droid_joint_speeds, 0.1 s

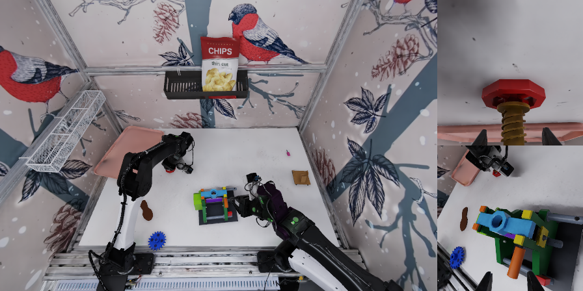R joints 37 37 29 -25 -11 33, 185 -119 183, 53 66 -53, 38 -74 -55, 26. L joints -22 135 109 -64 -31 90, 450 208 46, 20 48 -85, -92 39 0, 46. Camera -127 -58 881, 64 0 -77, -1 -100 -1

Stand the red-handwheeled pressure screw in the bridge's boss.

[0.00, 0.00, 0.00, 0.00, 0.00, 0.00, 0.73, 0.01, 0.01, 0.02, -0.03, 0.01, 0.01, 0.65]
